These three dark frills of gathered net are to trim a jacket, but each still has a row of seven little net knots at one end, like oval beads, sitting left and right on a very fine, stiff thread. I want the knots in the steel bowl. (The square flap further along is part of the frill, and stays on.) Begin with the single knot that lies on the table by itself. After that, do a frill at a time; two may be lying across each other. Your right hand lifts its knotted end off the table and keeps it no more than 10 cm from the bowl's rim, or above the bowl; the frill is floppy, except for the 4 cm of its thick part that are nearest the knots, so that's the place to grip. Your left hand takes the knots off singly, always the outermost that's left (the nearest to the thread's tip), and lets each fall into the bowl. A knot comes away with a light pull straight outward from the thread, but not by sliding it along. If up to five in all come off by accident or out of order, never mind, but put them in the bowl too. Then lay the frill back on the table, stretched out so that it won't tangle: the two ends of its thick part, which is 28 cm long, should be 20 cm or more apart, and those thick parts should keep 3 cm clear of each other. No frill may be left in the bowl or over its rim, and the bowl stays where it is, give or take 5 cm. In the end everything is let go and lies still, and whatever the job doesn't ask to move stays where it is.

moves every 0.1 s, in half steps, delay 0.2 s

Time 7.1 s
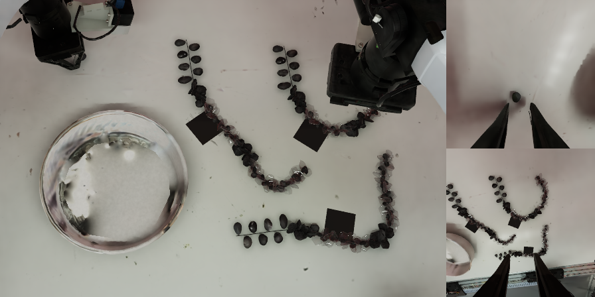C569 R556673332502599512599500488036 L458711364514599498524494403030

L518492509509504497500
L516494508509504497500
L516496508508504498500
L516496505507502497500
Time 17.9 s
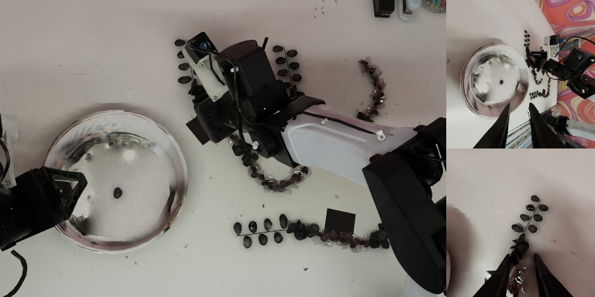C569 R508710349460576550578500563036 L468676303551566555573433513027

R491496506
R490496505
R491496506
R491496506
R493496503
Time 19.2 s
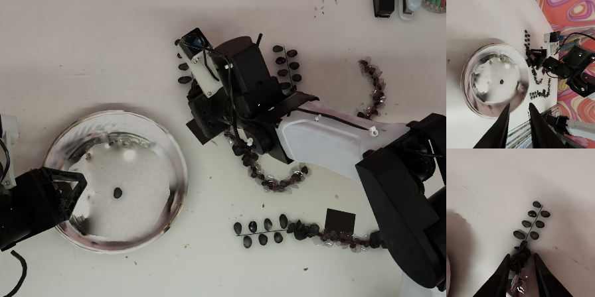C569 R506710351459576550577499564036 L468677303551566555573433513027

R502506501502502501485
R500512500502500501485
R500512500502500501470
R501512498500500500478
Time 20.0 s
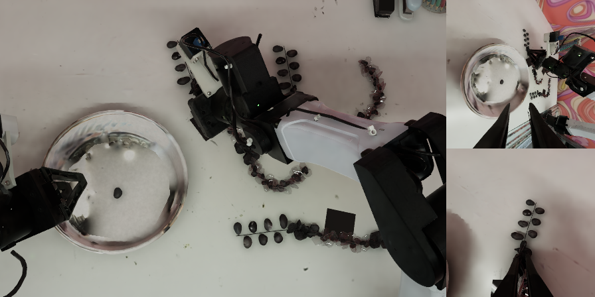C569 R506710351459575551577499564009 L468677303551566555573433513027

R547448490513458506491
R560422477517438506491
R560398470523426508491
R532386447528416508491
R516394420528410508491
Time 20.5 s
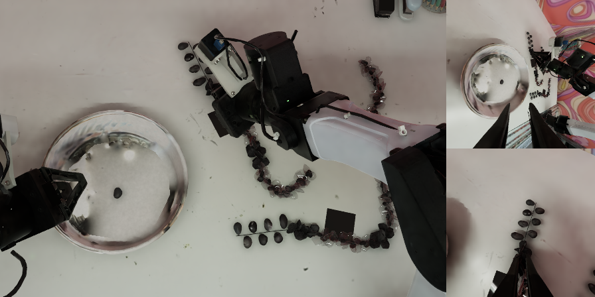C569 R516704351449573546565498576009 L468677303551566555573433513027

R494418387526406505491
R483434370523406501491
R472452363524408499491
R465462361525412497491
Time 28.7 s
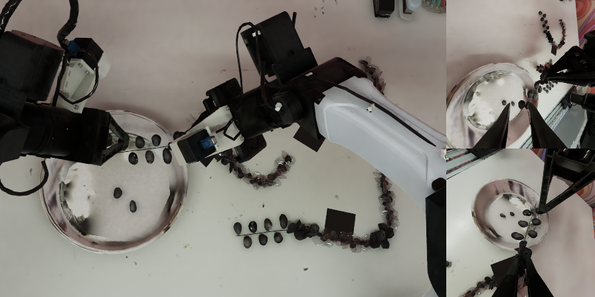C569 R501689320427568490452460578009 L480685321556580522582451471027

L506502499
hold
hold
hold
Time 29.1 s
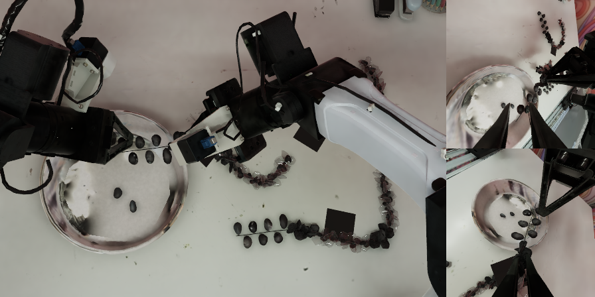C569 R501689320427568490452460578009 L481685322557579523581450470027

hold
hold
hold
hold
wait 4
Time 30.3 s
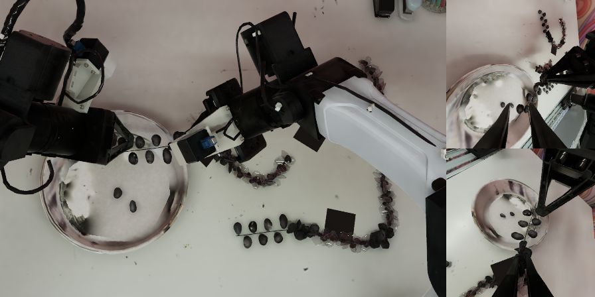C569 R501689320427568490452460578009 L481686321556580522582450471027

L499500502502500501490
L499500502501500498494
L499500502501500498494
L500500500501500498494
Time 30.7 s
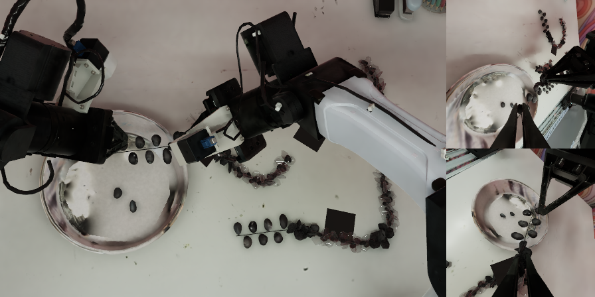C569 R501689320427568490452460578009 L481686321556580522582450471006

L496494514
L494488527
L494484539
L492480545
L490480534
L488486519
L475474487499492494522
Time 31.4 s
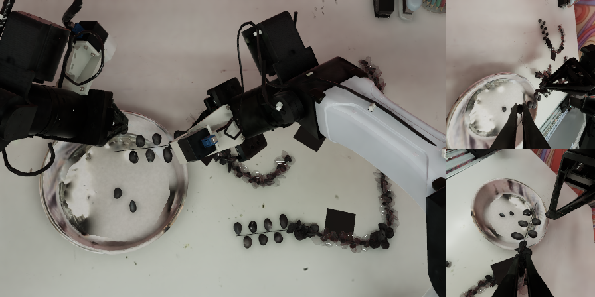C569 R501689321427568491453460579009 L481683328556579524582450471006

L462462463498478489522
L462460456498474489516
L472468439499470487500
L486492429497468486500
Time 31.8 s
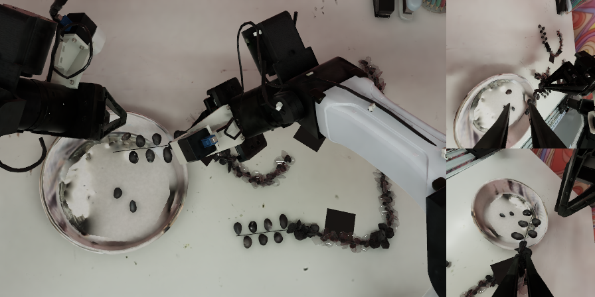C569 R501689321427568490453460579009 L477678325557577528582448476027

L490514415494464487500
L515524436498456484500
L529528469502450482500
L525524497503456485500
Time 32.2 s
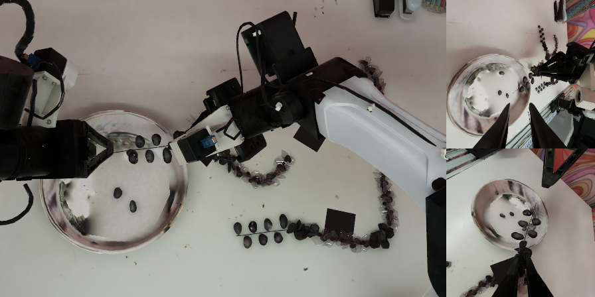C569 R501689320427568490453460579009 L476678311557575534581443488027

L517524525503456485500
L511514538507458485500
L513518539506464487500
L514522530505470489500
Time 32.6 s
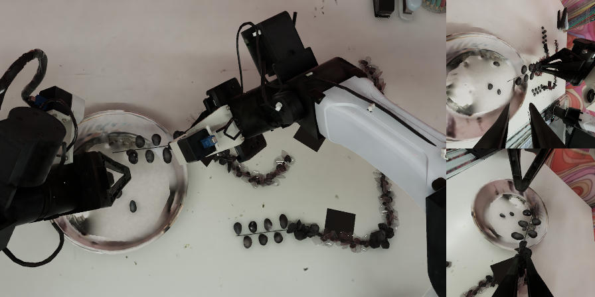C569 R501689320427568490453460579009 L481683309555572543578438503027

L504514527505476492500
L503510521506484494500
L503510518507488497500
L504516517506492499500
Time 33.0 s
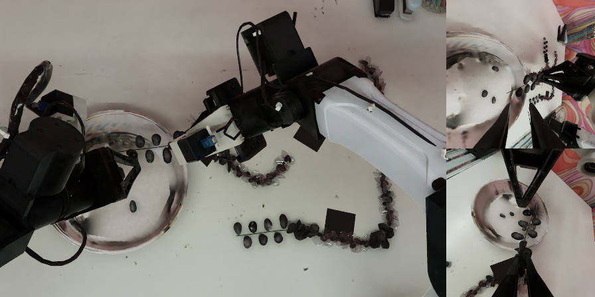C569 R501689320427568490453460579009 L483686312553570549575435511027

L504520512503494499500
L502520511
L501516510
L498512506
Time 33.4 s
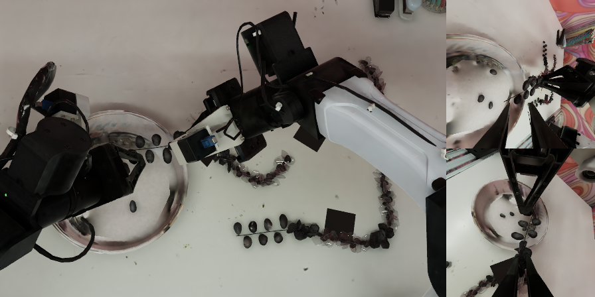C569 R501689320427568490453460579009 L485688314553569550574434512027

L495510504
L494508501
L494510501
L494510501
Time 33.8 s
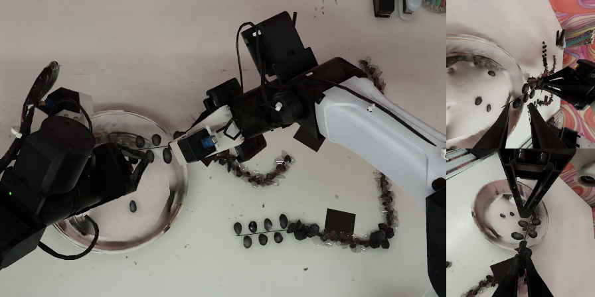C569 R501689320427568490453460579009 L485688315553568550574434512027

L494508501
L496504502
hold
hold
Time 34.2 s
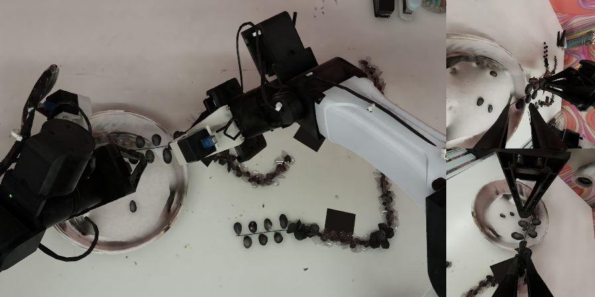C569 R501689320427568490453460579009 L485689315552568551574434512027

hold
hold
hold
L500502500500500500472
L500502500500500500472
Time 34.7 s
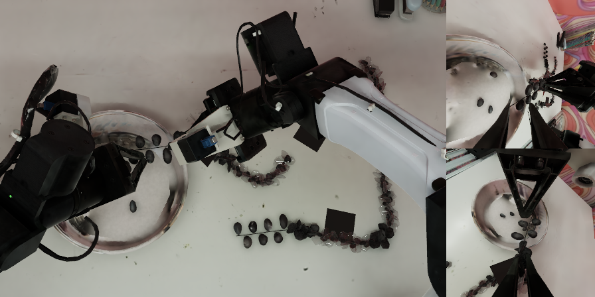C569 R501689320427568490453460579009 L485689315552568552574434512027

L500500500500500500490
L501500498500500500494
L501500498500500500494
L500500500500500500494
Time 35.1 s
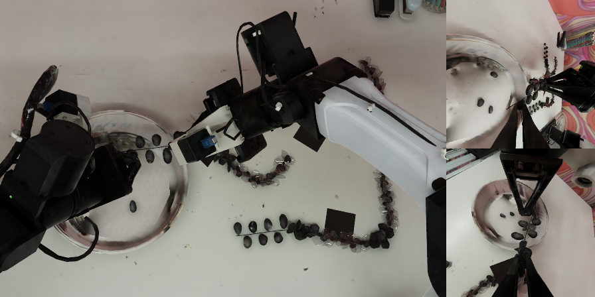C569 R501689320427568490453460579009 L485689315552568552574434512006

L503506485
L504510472
L506514461
R496498502 L506514457
R496498502 L501502469
L499490480
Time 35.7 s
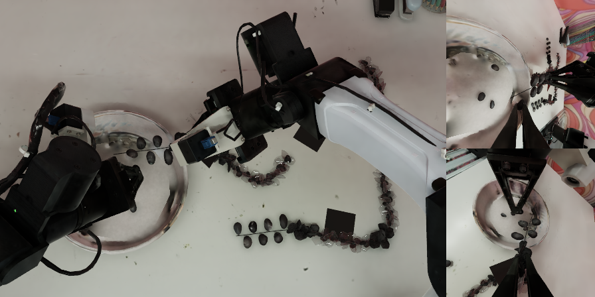C569 R501689320428568490452461579009 L486693309551570550576436512006

L479462489503510502522
L462438490503524509522
L462440490502528511517
L470434509501536513500
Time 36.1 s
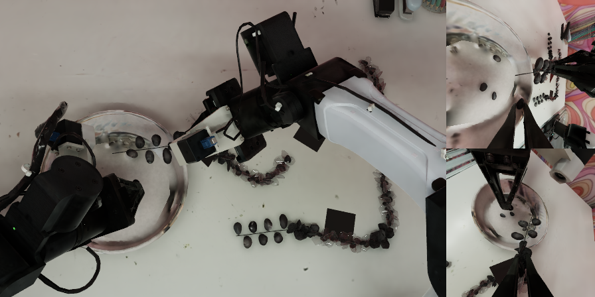C569 R501689320427568490452460578009 L484691306552570549576436510026

L479446522497542515500
L479448536496544517500
L502468542495554518500
L521488535495558518500
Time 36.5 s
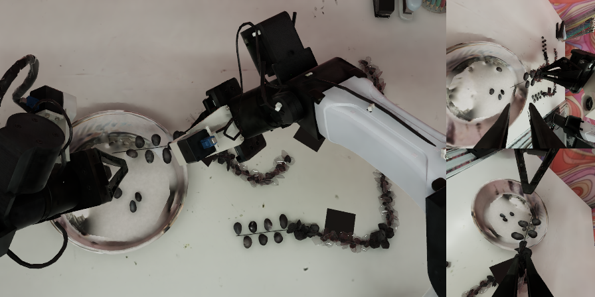C569 R501689320427568490452460578009 L478680313553572545580440501026

L526502519496550514500
L524512503497546512500
L520512499499540509500
L523510505501534506500
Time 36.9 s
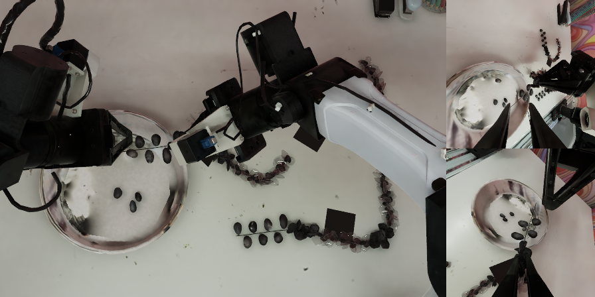C569 R501689320427568490452460578009 L482682320555578531584447485026

L520510506501530506500
L513500501502522501500
L515494503503516499500
L514492500502512497500
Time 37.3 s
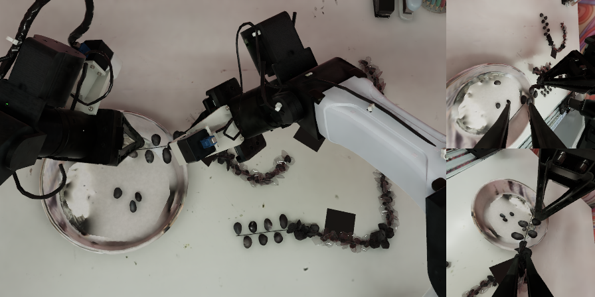C569 R501689320427568490453460578009 L484686321554581523584451475026

L517496504500510496500
L517496506500508496500
L521496509503506495500
L521490509503506495500
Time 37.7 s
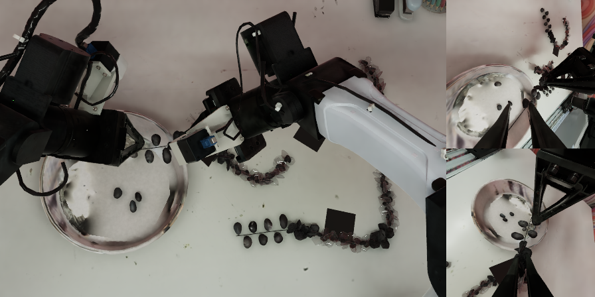C569 R501689320427568490453460578009 L484688321554581522584452473026

L516488508503506495500
L511486505503504495500
L509484504503504495500
L509484504503504495500
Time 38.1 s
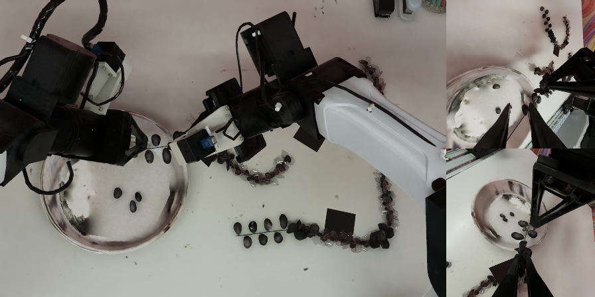C569 R501689320427568490453460578009 L486689322554581522583452472027

L508484503500504496500
L508484503500504496500
L507488500
L502498497
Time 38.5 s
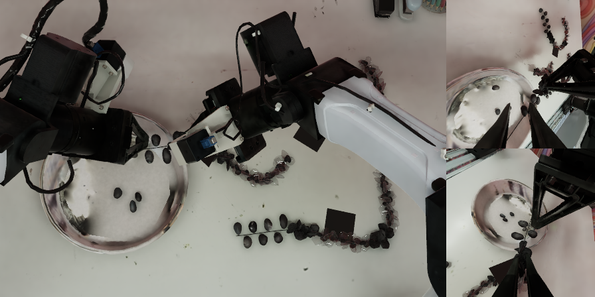C569 R501689320427568490453460578009 L487687323556580523582451471027

L499502494
L498504496
L499504497
L498502499
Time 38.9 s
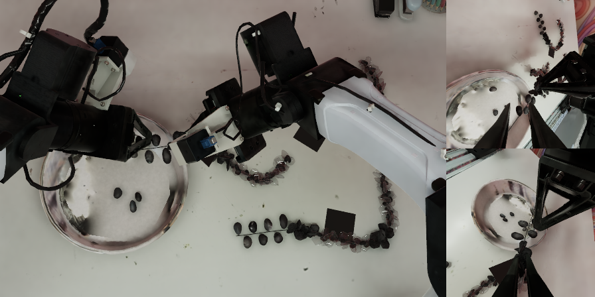C569 R501689320427568490453460578009 L487687322557579522581450470027

hold
hold
hold
hold
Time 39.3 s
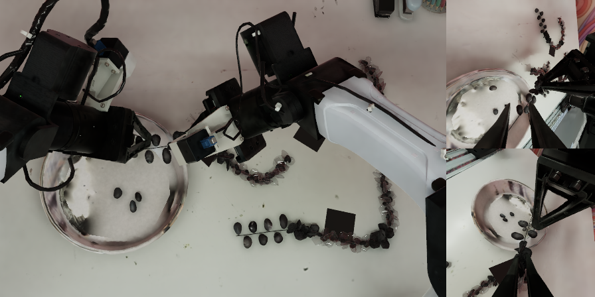C569 R501689320427568490453460578009 L487687322556580521581450471027

L502500501502500501473
L501500503502500501473
L499500502502500501490
hold
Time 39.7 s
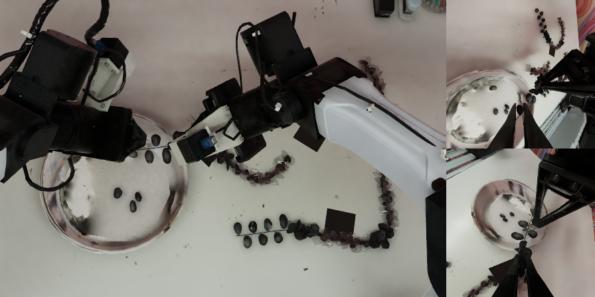C569 R501689320427568490452460578009 L487687322556580521582450471004

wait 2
L497494515
L495488530
L494484539
L492480545
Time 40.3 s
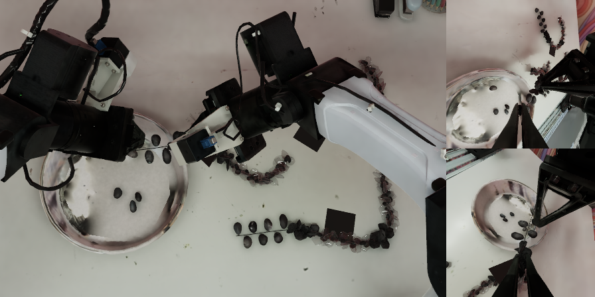C569 R501689320427568490453460579009 L487687323556581520582451470004

L489484531
L486490517
L474478485495488492524
L463464462496474488524
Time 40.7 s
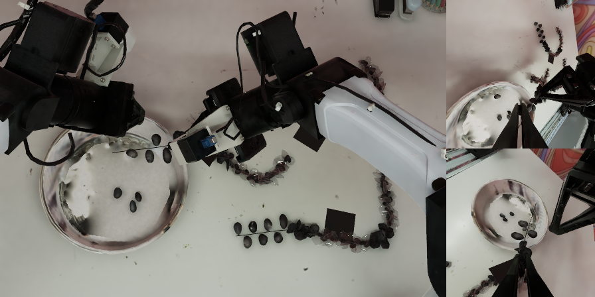C569 R501689320427568490453460579009 L487683330556580523582451469004

L463462455495472485518
L476466442498466484500
L486486434498462484500
L491508418494460487500
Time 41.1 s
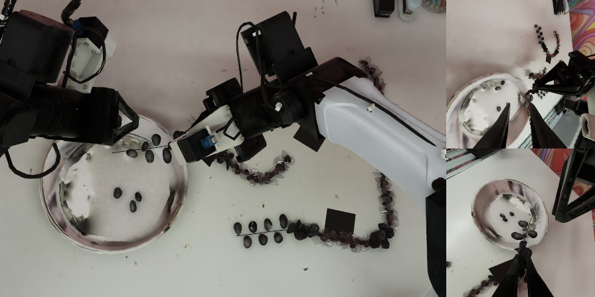C569 R501689320427568490453460579009 L482677324558576529581447476027

L515520436496452483500
L528526468501446479500
L524526496502452482500
L516524522502452482500
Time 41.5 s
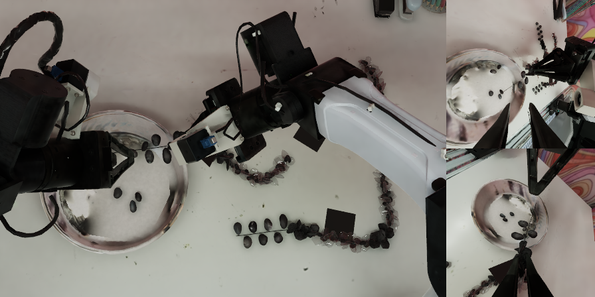C569 R501689320427568490453460579009 L484681310557574535581442490027

L514512537506456483500
L514516537505460484500
L513524528503468488500
L505516522502474489500
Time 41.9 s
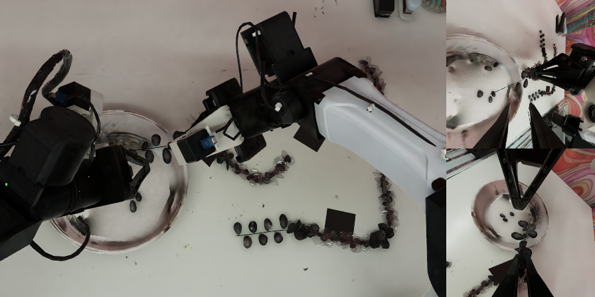C569 R501689320427568490453460579009 L488685312554571545578438504027

L504512519503480492500
L504512517503486495500
L504518512502490497500
L503520509502492497500
